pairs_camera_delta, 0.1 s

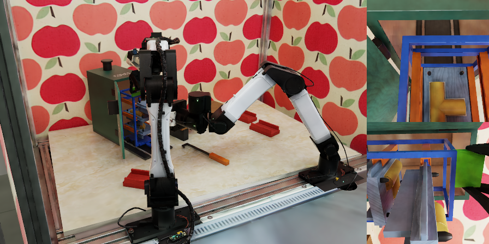R -72 -44 1218, -70 -27 66, -1 -92 -39, 14. L -169 -120 1247, -50 45 74, 71 -28 65, 46. Camera 632, 0 -92 -40

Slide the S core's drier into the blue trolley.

R: position x=-5 y=+1 z=+3 rotation rx=+0.5 ry=-0.6 rz=+0.3 grip=-14 | L: position x=+3 y=+1 z=-3 rotation rx=-0.1 ry=+0.5 rz=-0.5 grip=-16
